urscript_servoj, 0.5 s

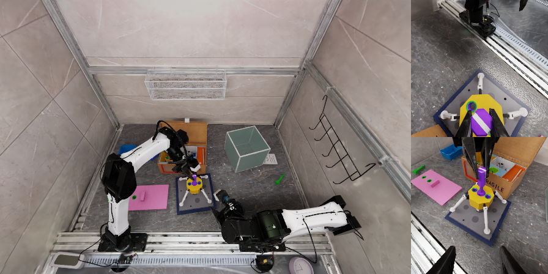R joints 98 40 38 -48 47 42, 96 -105 214, 67 53 -53, 62 -79 -1, 50. L joints -33 116 102 -83 49 100, 238 -1 188, -49 -59 -64, -77 64 0, 19. Camera -131 -48 905, 65 -1 -76, 0 -100 1
servoj([1.7070, 0.7010, 0.6658, -0.8319, 0.8196, 0.7253]) # right
rq_move(121) # right
servoj([-0.5673, 2.0288, 1.7780, -1.4484, 0.8626, 1.7412]) # left
rq_move(205) # left

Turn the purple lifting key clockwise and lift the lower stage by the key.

rq_move(120) # right
servoj([-0.5580, 1.9765, 1.7862, -1.4752, 0.8976, 1.7155]) # left
rq_move(255) # left
